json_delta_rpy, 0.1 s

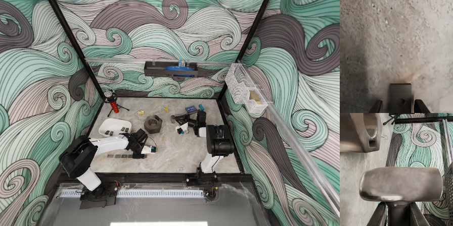R 381 -197 156, 55 82 -18, 16 12 98, 20. L 188 60 24, -4 -25 -97, -99 12 1, 34. Camera -146 -61 882, 62 -10 -77, -12 -99 3

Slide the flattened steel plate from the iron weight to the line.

{"right": {"grip": 0.00}, "left": {"position": {"x": -0.5, "y": 1.2, "z": 2.8}, "rotation": {"roll": 0.4, "pitch": 0.2, "yaw": 0.3}, "grip": 0.38}}
